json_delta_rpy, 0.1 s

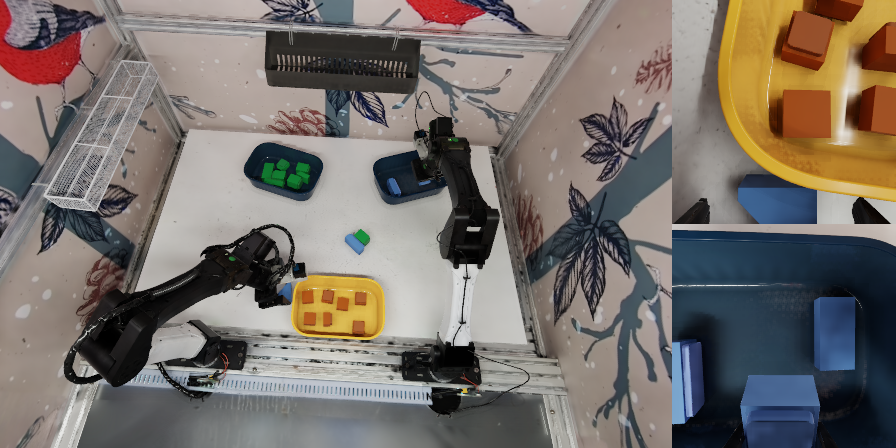R 559 -274 93, 37 4 -93, 32 -94 9, 31. L 171 116 55, 4 -51 -86, -99 -15 4, 75. Camera -121 -16 978, 48 1 -88, 6 -100 2

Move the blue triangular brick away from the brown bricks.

{"right": {"position": {"x": 0.4, "y": -0.3, "z": -12.7}, "rotation": {"roll": 0.0, "pitch": 0.2, "yaw": 0.1}, "grip": 0.00}, "left": {"position": {"x": -0.1, "y": 0.4, "z": -5.4}, "rotation": {"roll": 0.0, "pitch": -0.3, "yaw": 0.2}, "grip": 0.82}}
